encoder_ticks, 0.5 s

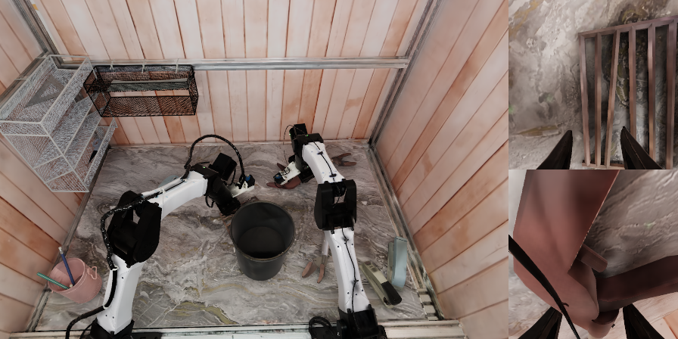R joints 8 152 142 -66 9 -108, 562 -250 22, 26 -12 -96, 88 43 18, 60. L joints -31 129 102 -46 9 28, 414 15 35, 17 -29 -94, -88 -48 -1, 46. Camera -120 -57 884, 64 -1 -77, -2 -100 -1
2141,3781,3668,1302,2152,817,60,1691,3515,3213,1527,2155,2362,46

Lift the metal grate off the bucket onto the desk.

2141,3781,3668,1302,2152,817,60,1692,3542,3206,1549,2154,2363,46
